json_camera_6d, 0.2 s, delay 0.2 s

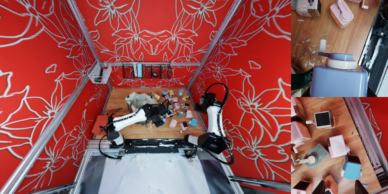R 486 118 764, 15 30 94, 92 31 -25, 41. L 120 207 690, 38 49 79, 35 71 -61, 58. Camera 879, 1 -64 -77
{"right": {"position": [0.486, 0.118, 0.764], "rotation": [0.366, -0.903, 0.226, 0.918, 0.310, -0.248], "gripper": 0.041}, "left": {"position": [0.120, 0.207, 0.690], "rotation": [0.855, -0.509, -0.100, 0.351, 0.710, -0.611], "gripper": 0.058}}

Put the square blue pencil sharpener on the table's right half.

{"right": {"position": [0.486, 0.118, 0.764], "rotation": [0.366, -0.903, 0.225, 0.918, 0.310, -0.248], "gripper": 0.041}, "left": {"position": [0.161, 0.251, 0.768], "rotation": [0.824, -0.545, -0.154, 0.357, 0.711, -0.605], "gripper": 0.018}}
